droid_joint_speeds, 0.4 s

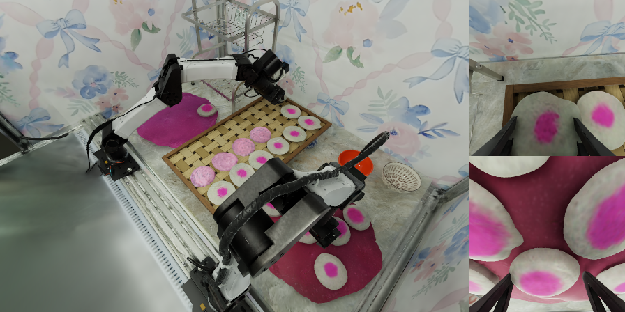R joints -7 100 64 -55 -1 -2, 289 -343 38, -3 0 -100, -11 -99 0, 92. L joints -23 149 142 -40 -13 -14, 620 79 98, 68 -6 -73, -9 -100 1, 68. Camera -20 -375 672, 41 46 -79, 74 -67 0

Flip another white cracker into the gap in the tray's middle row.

[-0.01, 0.07, 0.03, -0.01, 0.00, -0.01, 0.00, 0.00, 0.02, -0.02, 0.01, -0.01, 0.00, 0.42]
